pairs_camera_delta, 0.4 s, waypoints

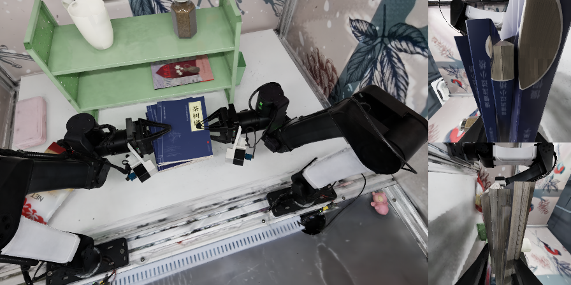R -31 -33 620, -98 18 -9, -1 -51 -86, 28. L -120 -26 611, 97 -20 12, 0 49 87, 34. Camera 714, 0 -49 -87

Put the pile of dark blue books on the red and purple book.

R: position x=+0 y=+1 z=+2 rotation rx=+0.0 ry=+0.5 rz=+0.2 grip=-28 | L: position x=+0 y=+0 z=+2 rotation rx=-0.5 ry=-0.2 rz=-0.2 grip=-34
